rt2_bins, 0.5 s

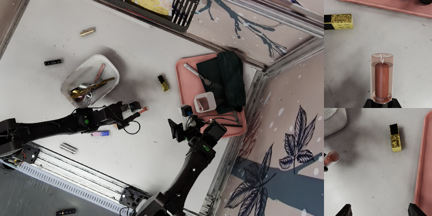R 389 -293 113, 37 67 -64, 71 -65 -28, 60. L 345 -125 65, 43 -58 -70, -74 -67 9, 20. Camera 321 -254 1115, 8 4 -100, 39 -92 0

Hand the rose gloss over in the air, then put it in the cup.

0 112 163 154 118 171 172 82 118 117 132 116 77 59 255
